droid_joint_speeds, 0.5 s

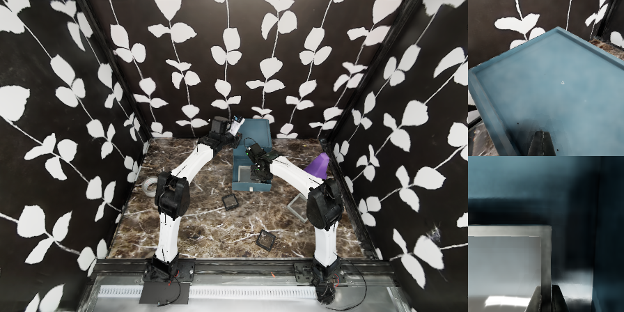R joints 34 116 98 -57 11 34, 397 -80 107, 33 -2 -94, -4 -100 1, 9. L joints -22 122 111 -17 16 10, 554 19 236, 66 -59 -46, -67 -75 0, 0. Camera -113 52 907, 62 -1 -78, 0 -100 1

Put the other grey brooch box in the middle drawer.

[0.00, -0.01, 0.10, -0.12, 0.00, 0.00, 0.83, 0.00, 0.00, -0.01, 0.01, 0.00, 0.00, 1.00]
